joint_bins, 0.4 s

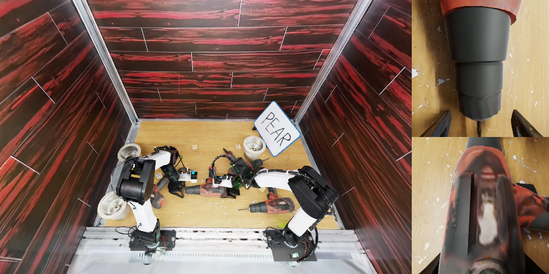R joints 39 97 45 -9 -30 -44, 219 -15 30, -1 64 -77, 100 2 0, 68. L joints -11 104 59 -61 25 79, 217 189 26, -34 -36 -87, -93 1 36, 66. Camera -134 62 897, 63 0 -78, 0 -100 -1

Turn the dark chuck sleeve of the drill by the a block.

128 128 128 128 128 128 74 124 135 136 124 130 126 180
